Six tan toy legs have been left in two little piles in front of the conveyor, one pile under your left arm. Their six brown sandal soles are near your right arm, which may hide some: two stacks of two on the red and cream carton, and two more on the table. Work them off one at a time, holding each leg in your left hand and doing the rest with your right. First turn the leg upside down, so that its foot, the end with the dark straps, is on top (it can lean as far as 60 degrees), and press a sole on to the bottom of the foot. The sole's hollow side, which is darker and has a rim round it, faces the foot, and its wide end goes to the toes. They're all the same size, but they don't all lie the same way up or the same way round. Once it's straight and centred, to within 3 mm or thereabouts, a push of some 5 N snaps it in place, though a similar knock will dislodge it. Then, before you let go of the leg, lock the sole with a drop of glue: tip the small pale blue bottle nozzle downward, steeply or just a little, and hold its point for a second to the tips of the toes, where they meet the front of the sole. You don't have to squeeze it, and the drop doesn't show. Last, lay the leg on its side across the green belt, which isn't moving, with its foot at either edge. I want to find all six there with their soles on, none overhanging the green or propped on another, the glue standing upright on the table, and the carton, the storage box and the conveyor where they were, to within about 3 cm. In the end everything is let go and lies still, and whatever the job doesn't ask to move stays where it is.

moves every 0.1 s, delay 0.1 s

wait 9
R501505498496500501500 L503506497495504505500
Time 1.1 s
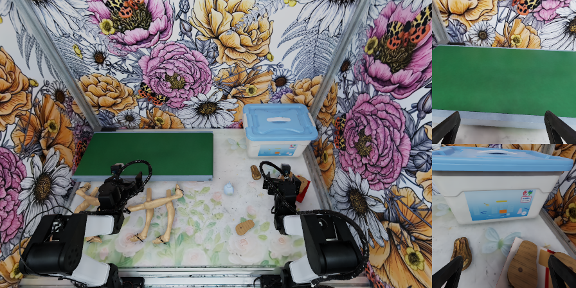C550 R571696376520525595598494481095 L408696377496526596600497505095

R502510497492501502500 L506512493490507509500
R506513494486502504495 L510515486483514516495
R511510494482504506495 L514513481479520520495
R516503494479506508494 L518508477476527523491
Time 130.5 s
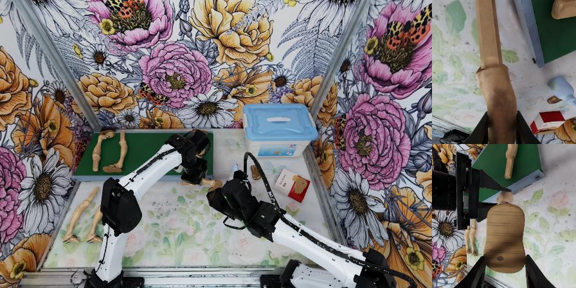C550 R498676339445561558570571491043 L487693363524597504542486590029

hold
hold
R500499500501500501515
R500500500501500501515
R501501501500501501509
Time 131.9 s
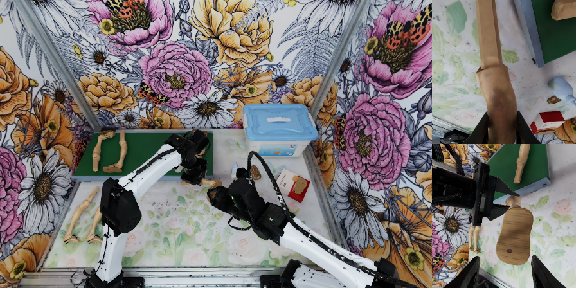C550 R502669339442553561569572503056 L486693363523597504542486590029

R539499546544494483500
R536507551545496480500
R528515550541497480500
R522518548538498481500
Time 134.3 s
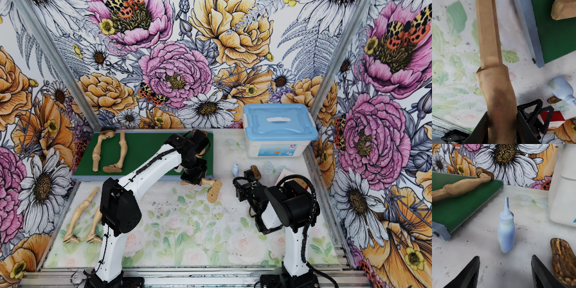C550 R529710380464522591593500536056 L486693363523597504542486590029

hold
R499501503
R498503506
R496505513
R494507518
R492508523
R491510526
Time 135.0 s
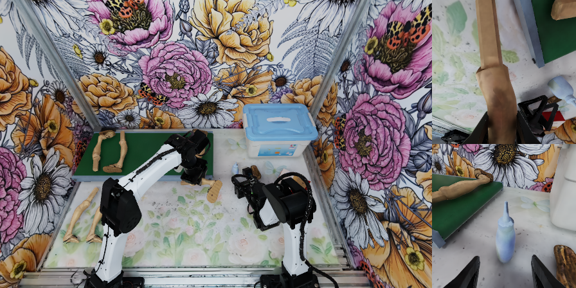C550 R527711386464519591593500536056 L486693363523597504542486590029

R491511523497500499500
R492512520496499499500
R494511513496499499500
R495511508496499499500
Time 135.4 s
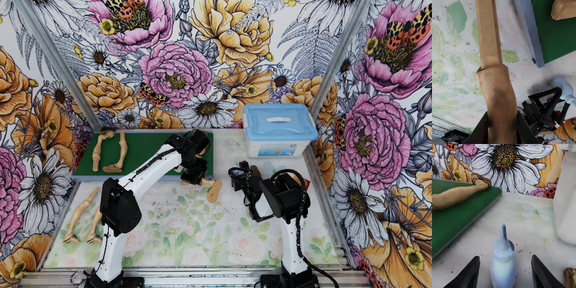C550 R524711394464518592593499536056 L486693363523597504542486590029

R497511502496499499500
R498510500496499499500
R498509499496499499500
R498508499496499499500
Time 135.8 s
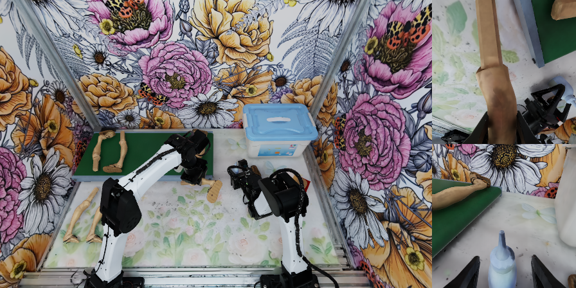C550 R524712395464518592593499536056 L486693363523597504542486590029

R498508498497499499500
R498507498497499499500
R498506498
R498505499
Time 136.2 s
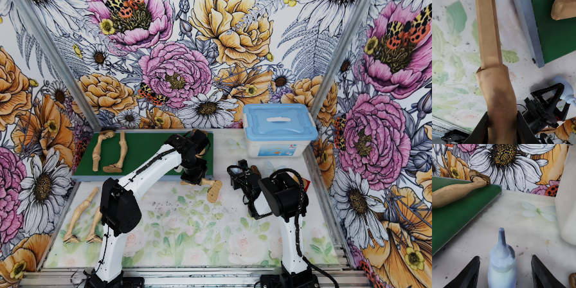C550 R524713395465520591593500536056 L486693363523597504542486590029

R499503499
hold
hold
hold
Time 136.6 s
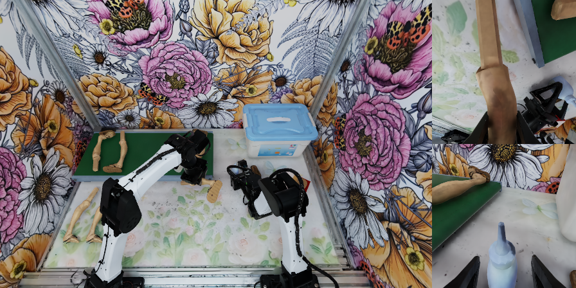C550 R524714395465521591593500536056 L486693363523597504542486590029

hold
R499500500500500500495
R499500500500500500495
R500499500500500500494
R500499500500500501494
R500500500500500501494
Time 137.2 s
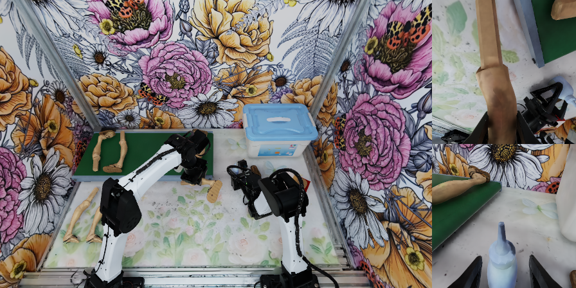C550 R524714395465522591593499536050 L486693363523597504542486590029

R500499500500500500494
R500499500500500500494
R500499500500500500494
R500499500500500500494
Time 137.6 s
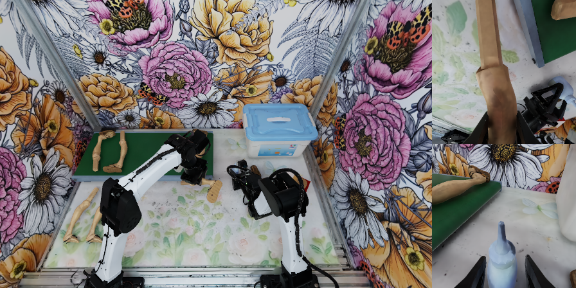C550 R524714395465522591593499536040 L486693363523597504542486590029

R500499500500500500494
R500499500500500500494
R500499500500500501494
R500499500500500501494
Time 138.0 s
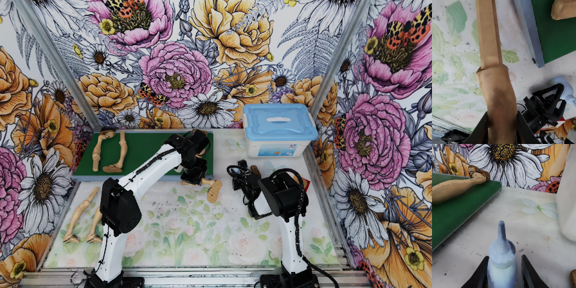C550 R524714395465522591593499536032 L486693363523597504542486590029

R500499500500500500494
R499499500500500500494
R500499500500500500495
R500499500500500500495
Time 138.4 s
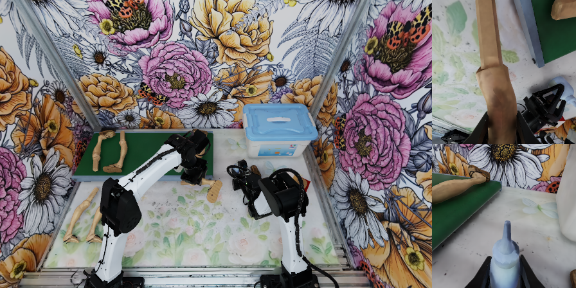C550 R524714395465522591593499536029 L486693363523597504542486590029

R501496498500500500507
R501493495
R501481487500498500500
R501468480502497500500
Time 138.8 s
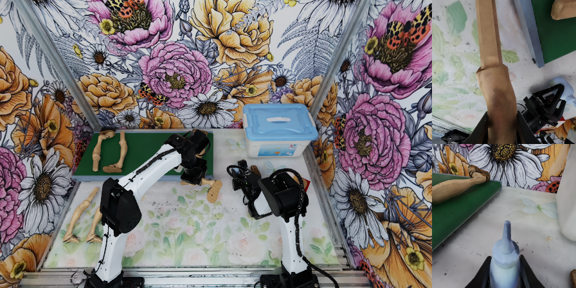C550 R524714395465523591593500536029 L486693363523597504542486590029

R495448471507493502500
R488436467513490503500
R483435459513489506500
R479439453512488509500
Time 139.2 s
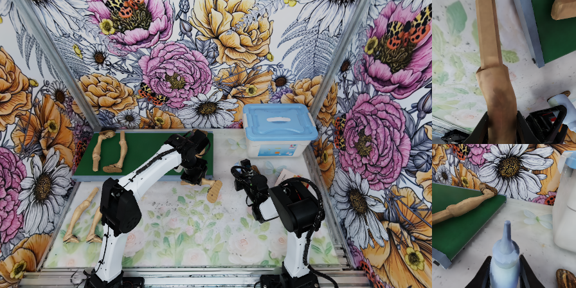C550 R523696385459514590591499542029 L486693363523597504542486590029

R485439450509492516500
R493439451507496523500
R504439453503502532500
R513441455498507539500
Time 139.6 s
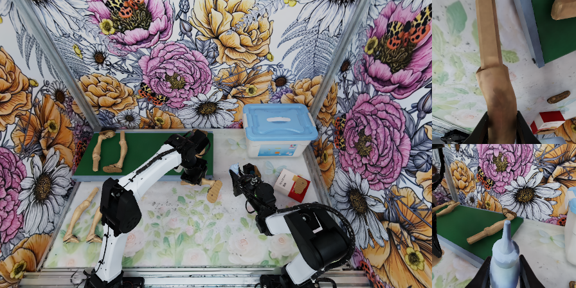C550 R519679371450499587586509550029 L486693363523597504542486590029

R519448459494512544500
R522454463491516547500
R508468470487515544500
R495480475484514539500
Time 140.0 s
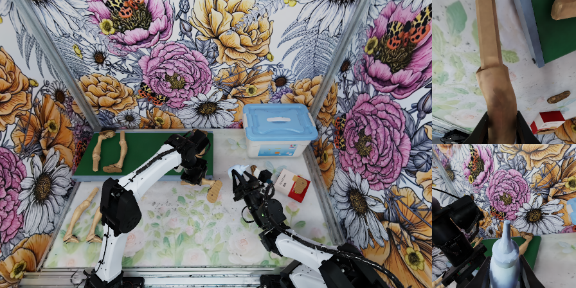C550 R519655354461477589574549545029 L486693363523597504542486590029

R471491480482509532500
R456490481484506528500
R446499480484502529500
R443508477483500530500
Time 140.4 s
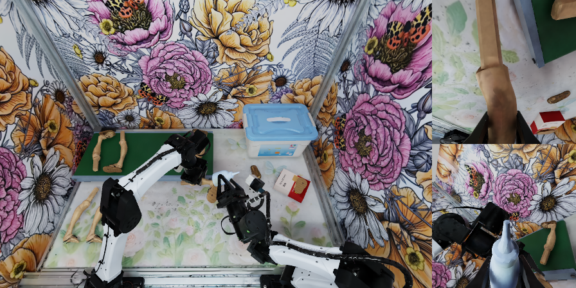C550 R504652345465481592558573537029 L486693363523597504542486590029

R448516475481497537500
R452516473480496545500
R464516476479496551500
R472516478479496554500
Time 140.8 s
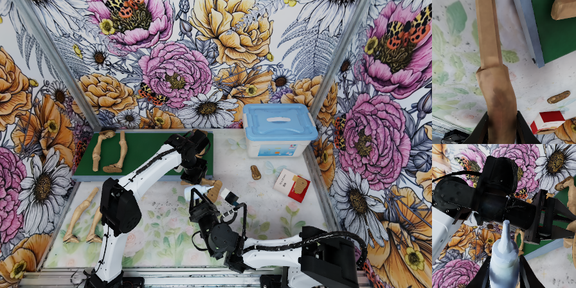C550 R481661334461490592525594521029 L486693363523597504542486590029

R482513483479496554500
R487511486480496553500
R493509494484496544500
R497509499487496535500
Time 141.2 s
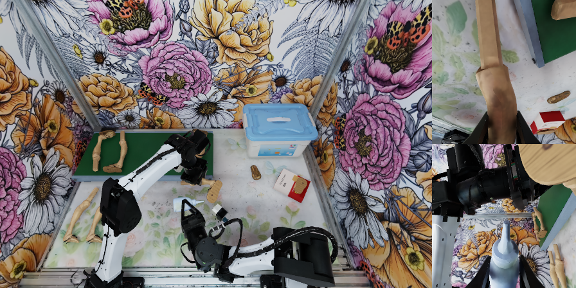C550 R475667329461491591485599503029 L486693363523597504542486590029

R503508508492498522500
R508509513495499512500
R510511514498500505500
R510513513499501501500
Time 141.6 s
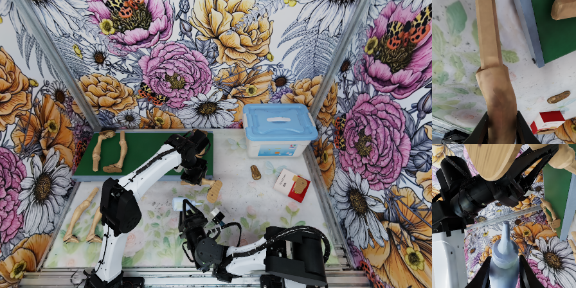C550 R476669332462490592462592495029 L486693363523597504542486590029

R505510506
R502507502
R501506501
R501506501
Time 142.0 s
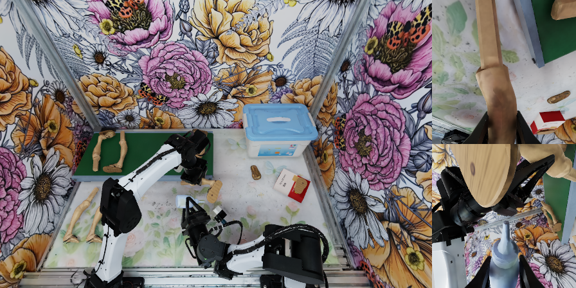C550 R477670333463490592461592495029 L486693363523597504542486590029

R501506501
R501506501
R501506501
R501504501
